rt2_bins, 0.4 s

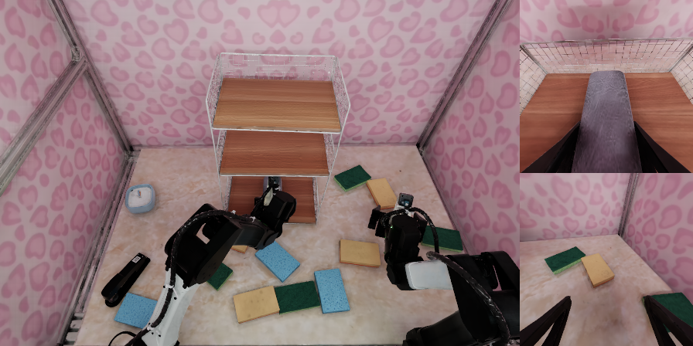R 376 -346 105, 89 -35 -31, -33 -94 10, 94. L 471 18 36, 86 -4 -50, -5 -100 0, 65. Camera -111 55 885, 64 0 -77, 0 -100 -1

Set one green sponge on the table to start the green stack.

0 128 128 128 128 128 128 2 104 135 134 132 133 138 1
